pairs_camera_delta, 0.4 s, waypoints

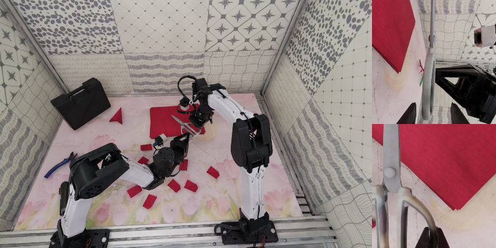R 52 3 874, -19 47 86, 65 -59 47, 9. L 4 62 827, 46 -64 62, 4 -68 -73, 40. Camera 794, 0 -62 -79

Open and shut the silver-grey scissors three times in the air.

R: rotation rx=-0.3 ry=-0.1 rz=-0.4 grip=-9 | L: position x=+0 y=+2 z=+16 rotation rx=-0.6 ry=-1.3 rz=-0.3 grip=-40
